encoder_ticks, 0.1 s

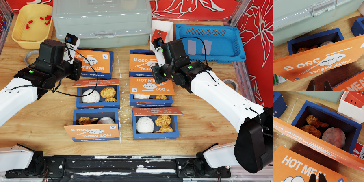R joints 28 81 58 -29 3 2, 339 -133 148, 58 24 -77, 41 -91 2, 2. L joints -21 74 48 -14 1 0, 353 169 159, 71 -27 -66, -36 -93 0, 10. Camera -128 -16 852, 47 -4 -88, -1 -100 5
2367,2966,2708,1723,2084,2073,2,1815,2885,2592,1884,2058,2049,10

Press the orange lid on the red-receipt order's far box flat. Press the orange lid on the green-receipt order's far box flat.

2382,3061,2827,1677,2085,2100,0,1778,2968,2668,1876,2029,2023,0
